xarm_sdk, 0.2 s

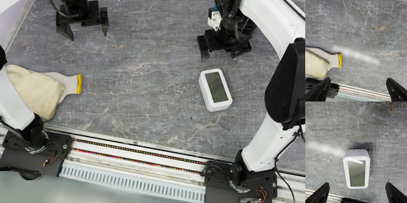R 322 -191 133, 0 0 -100, 33 -94 0, 90. L 311 199 165, -1 -1 -100, 33 -94 0, 90. Camera -104 -73 710, 39 8 -92, 18 -98 -1
right.set_servo_cartesian([321.7, -190.9, 133.1, 180.0, -0.2, 19.3])
right.set_gripper_position(846)
left.set_servo_cartesian([311.1, 198.9, 165.2, 179.8, 0.6, 19.3])
left.set_gripper_position(847)

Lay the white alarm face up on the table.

finish()
